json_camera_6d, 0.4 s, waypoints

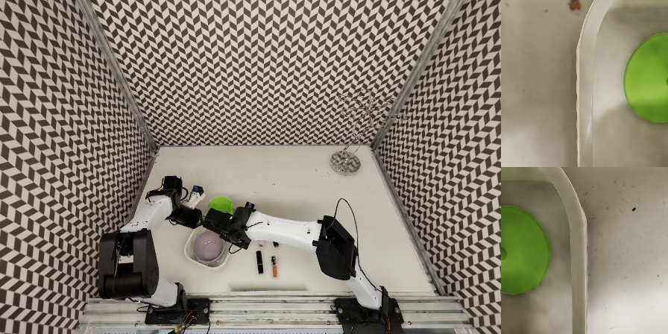R -50 249 836, -5 34 94, 91 40 -9, 25. L -201 209 875, 32 46 83, 90 13 -42, 25. Camera 876, -2 -63 -77
{"right": {"position": [-0.050, 0.249, 0.836], "rotation": [0.405, -0.853, 0.329, 0.913, 0.398, -0.091], "gripper": 0.025}, "left": {"position": [-0.201, 0.209, 0.875], "rotation": [0.304, -0.878, 0.370, 0.898, 0.134, -0.420], "gripper": 0.025}}

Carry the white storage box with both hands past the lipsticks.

{"right": {"position": [-0.044, 0.213, 0.745], "rotation": [0.404, -0.854, 0.328, 0.912, 0.402, -0.077], "gripper": 0.025}, "left": {"position": [-0.225, 0.163, 0.795], "rotation": [0.305, -0.887, 0.347, 0.897, 0.145, -0.418], "gripper": 0.025}}
